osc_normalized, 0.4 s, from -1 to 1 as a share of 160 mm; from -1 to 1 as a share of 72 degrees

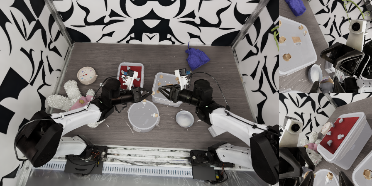R 279 -55 189, 43 88 -23, 58 -46 -67, 33. L 255 11 190, 34 -92 -21, -42 -35 84, 20. Camera -99 29 843, 47 3 -88, 5 -100 -1

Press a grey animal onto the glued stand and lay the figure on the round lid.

[0.045, -0.020, -0.138, -0.243, 0.186, -0.067, 0.29, -0.177, -0.079, -0.235, 0.256, -0.424, 0.061, 1.00]
